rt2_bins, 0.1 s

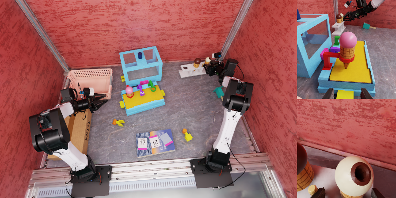R 624 -434 86, 89 32 -31, 34 -94 1, 51. L 359 233 151, 33 -94 -11, -94 -33 -1, 29. Camera -119 4 887, 53 -1 -85, -6 -100 -2

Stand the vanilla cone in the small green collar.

0 130 129 127 128 128 128 111 128 128 128 128 128 128 169
